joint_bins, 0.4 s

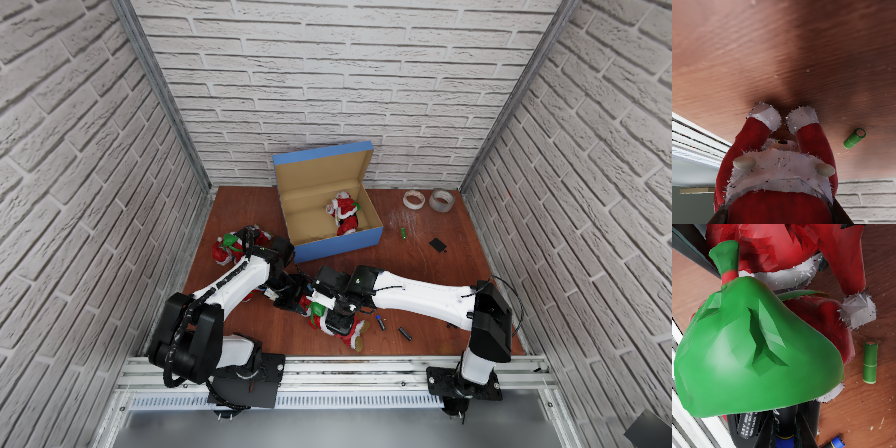R joints 70 106 85 -57 1 -1, 137 64 110, 9 18 -98, 94 -33 3, 13. L joints -15 74 43 -58 35 -91, 163 160 91, -13 -56 -82, 97 -24 1, 47. Camera -135 83 886, 61 1 -79, 7 -100 4

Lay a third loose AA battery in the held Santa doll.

127 130 127 130 127 127 19 128 128 128 128 128 128 117
